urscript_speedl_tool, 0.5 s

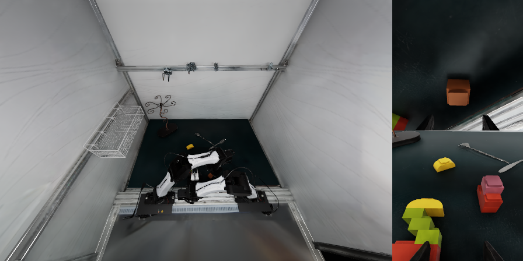R -7 817 282, -2 42 91, 100 0 2, 55. L 121 818 283, -7 99 -8, 70 0 -71, 53. Camera 886, 0 77 64, 100 0 0

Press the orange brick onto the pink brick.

speedl(in_tool([0.000, 0.000, 0.000, 0.00, 0.00, 0.00]), a=5) # right
rq_move(102) # right
speedl(in_tool([0.000, 0.000, 0.000, 0.00, -0.01, 0.00]), a=5) # left
rq_move(108) # left
